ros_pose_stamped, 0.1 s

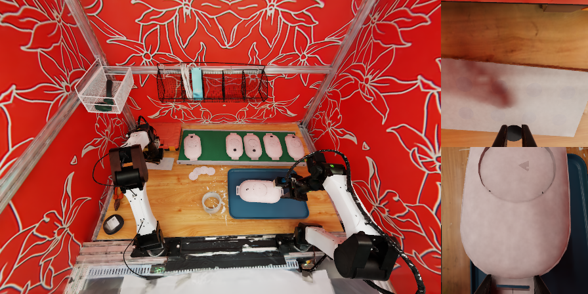R 172 -233 146, 14 50 -86, 99 -8 11, 37. L 413 373 38, 11 -2 -99, 2 -100 2, 16. Camera -150 61 856, 63 -4 -78, -3 -100 2
right_pose: {position: {x: 0.1720, y: -0.2328, z: 0.1461}, orientation: {x: -0.696, y: -0.666, z: -0.230, w: 0.137}}
right_gripper: {position: 0.0371}
left_pose: {position: {x: 0.4133, y: 0.3730, z: 0.0379}, orientation: {x: 0.998, y: 0.009, z: 0.054, w: 0.008}}
left_gripper: {position: 0.0157}

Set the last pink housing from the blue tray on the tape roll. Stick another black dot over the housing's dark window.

right_pose: {position: {x: 0.1576, y: -0.1833, z: 0.1703}, orientation: {x: -0.752, y: -0.577, z: -0.258, w: 0.187}}
right_gripper: {position: 0.0241}
left_pose: {position: {x: 0.3944, y: 0.3563, z: 0.0647}, orientation: {x: 0.997, y: 0.036, z: 0.071, w: 0.003}}
left_gripper: {position: 0.0119}
